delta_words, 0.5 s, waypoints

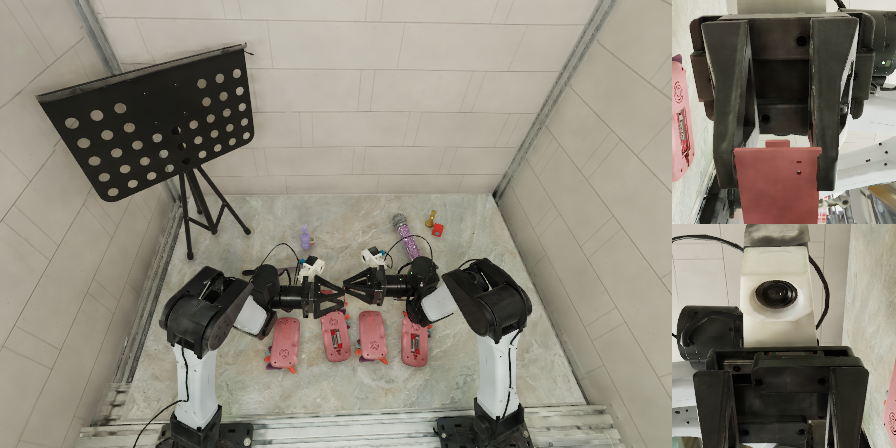R 54 765 421, -100 1 -3, 1 100 -2, 24. L 30 761 386, 100 0 0, 0 -100 1, 53. Camera 902, 2 78 63, 100 -3 0

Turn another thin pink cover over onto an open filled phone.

R tipaway 0 close 10 L right 6 down 2 away 5 tipnear 1 ccw 1 close 1
